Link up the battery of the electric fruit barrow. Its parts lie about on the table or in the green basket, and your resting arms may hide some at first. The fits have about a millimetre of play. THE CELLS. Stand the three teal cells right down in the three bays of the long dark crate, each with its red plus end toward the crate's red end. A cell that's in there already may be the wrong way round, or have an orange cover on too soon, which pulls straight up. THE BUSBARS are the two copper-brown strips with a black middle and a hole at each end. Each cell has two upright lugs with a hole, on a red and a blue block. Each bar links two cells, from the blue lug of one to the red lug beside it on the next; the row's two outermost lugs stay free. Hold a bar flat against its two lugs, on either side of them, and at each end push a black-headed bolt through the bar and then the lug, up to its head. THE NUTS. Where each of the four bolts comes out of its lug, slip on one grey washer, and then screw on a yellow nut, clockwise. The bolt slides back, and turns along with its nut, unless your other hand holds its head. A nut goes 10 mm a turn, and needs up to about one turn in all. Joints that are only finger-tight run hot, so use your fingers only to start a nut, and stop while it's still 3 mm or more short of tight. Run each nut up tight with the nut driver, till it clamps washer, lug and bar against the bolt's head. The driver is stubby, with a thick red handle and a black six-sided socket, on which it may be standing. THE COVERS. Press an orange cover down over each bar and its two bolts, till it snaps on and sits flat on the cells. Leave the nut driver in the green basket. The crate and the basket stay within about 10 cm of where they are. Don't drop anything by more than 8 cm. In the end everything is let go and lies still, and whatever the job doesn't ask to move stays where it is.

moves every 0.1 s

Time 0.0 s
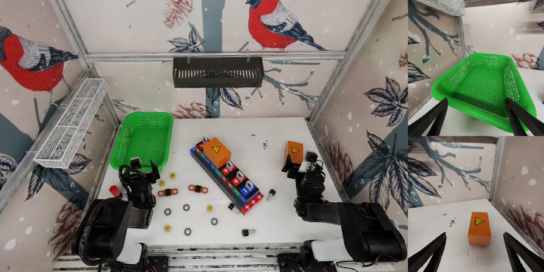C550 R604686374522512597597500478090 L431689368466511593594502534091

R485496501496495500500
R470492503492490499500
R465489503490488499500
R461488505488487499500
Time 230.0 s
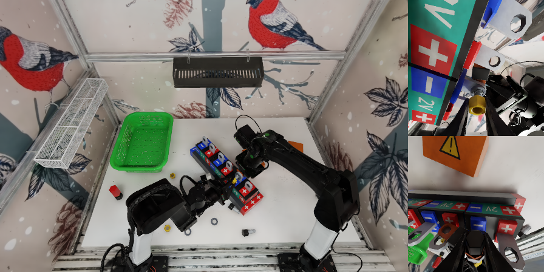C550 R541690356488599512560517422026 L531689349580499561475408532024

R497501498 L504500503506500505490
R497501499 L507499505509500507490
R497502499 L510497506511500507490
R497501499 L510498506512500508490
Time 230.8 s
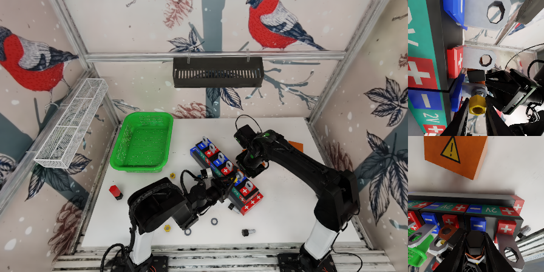C550 R542690357490599513560517422026 L532689350580499561495400505024

R493501497497499503490 L504496503541498530490
R493501497497499503490 L504497502543498531490
R493501497497499503490 L504497501544499532490
R494501497497499503490 L504497500544499533490
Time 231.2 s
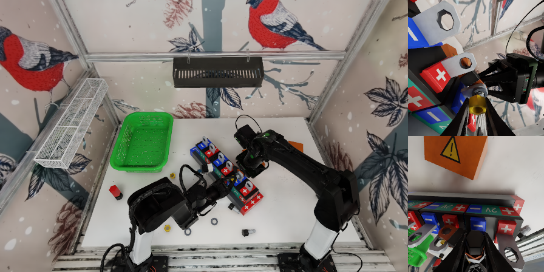C550 R542690357490599513560517422026 L532689351579499561524409467024

R493501497497499503490 L504497499544499533490
R493501497497499503490 L505497499532499524490
R493501497497499503490 L504497498520500515490
R494501497498499503490 L503497498510500508490
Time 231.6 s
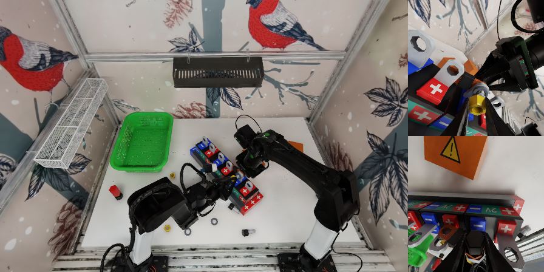C550 R542690357490599513560517422026 L532689351579499561543430443024

R494501497497499503490 L503497498505500504490
R493501497497499503490 L500500500500500500490
R493501497497499503490 L500500500500500500490
R493501497498499503490
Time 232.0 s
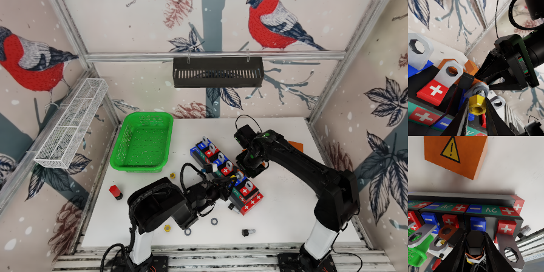C550 R542690357490599513560517422026 L532689351579499561544432441024

R494501497498499503490
R493501497498499503490
R494501497497499503490 L501500498
R494501497497499503490
R493501497497499503490
R494501497498499503490
R494501497498499503490
R494501497498499503490
R494501497498499503490
R494501497498499503490 L498500497
R494501497498499503490 L496500496
R494501497498499503490 L496500496
R495501498 L496500495
R497501498 L494498494
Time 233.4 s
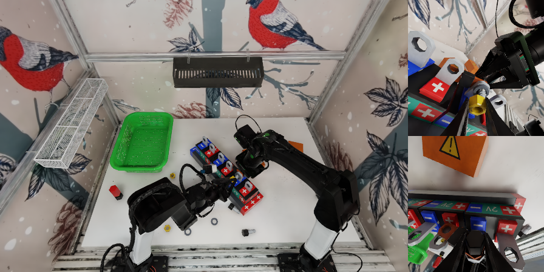C550 R541690356488599512560517422026 L531690350579500561545432442024

R497501499 L493498494
R497501499 L495495496
R497501498 L496491498
R497501499 L497490498502500497490
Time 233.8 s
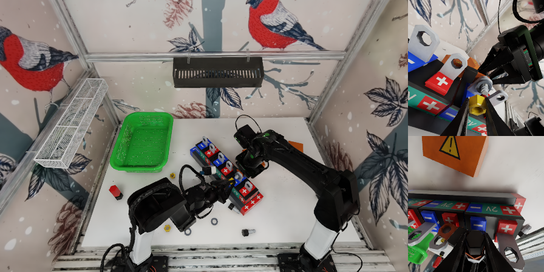C550 R541690356488599512560517422026 L530691349580502561545432442024

R497501499 L497490498502500497490
R497501498 L497490498487500487490
R497501499 L498490499473501476490
R497501499 L498491500460501466490
R497501499 L499493500453501462490
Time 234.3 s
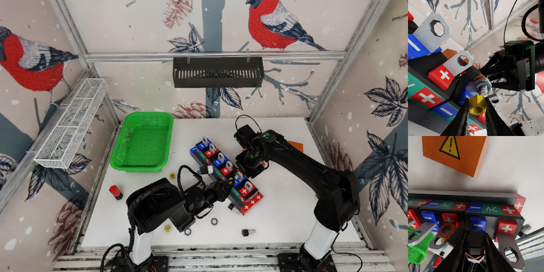C550 R541690356488599512560517422026 L530691349580501560531413461024

R497501499 L499494500450501459490
R497501499 L499495499448502458490
R497501499 L500495499448502458490
R497501499 L500497499447502458490
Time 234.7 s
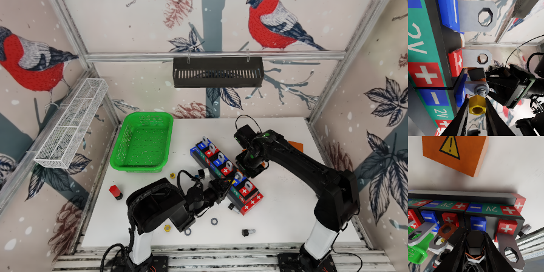C550 R541690356488599512560517422026 L530690349580500560495400507024

R497501499 L500498499461501469490
R497501499 L500498499475501480490
R497501499 L500498499487500489490
R497501499 L500499499493500493490
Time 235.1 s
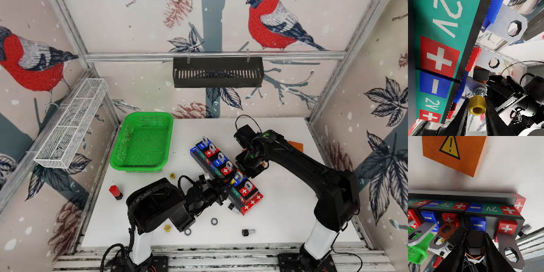C550 R541690356488599512560517422026 L530690349580499560476408531024

R497501498 L500499499496500496490
R497501499 L500499499497500497490
R497501499
R497501499
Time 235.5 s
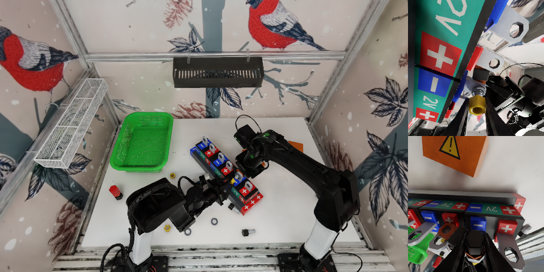C550 R541690356488599512560517422026 L530689349580499560473409533024

R497501499
R497501499
R497501499
R497501499
R497501499
R497502499498501501490
R497502499498503502490
R497502499498501501490
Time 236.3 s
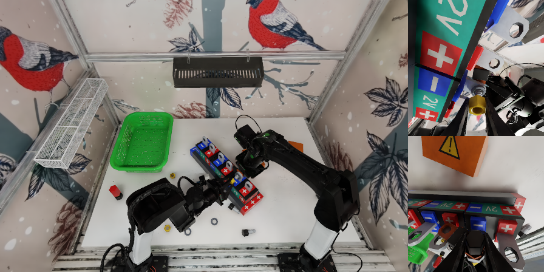C550 R541690356488599512559517421026 L529689349580499560473410534024

R497502499499498501490
R497502499499496501490
R497502499500494501490
R497502498499496501490
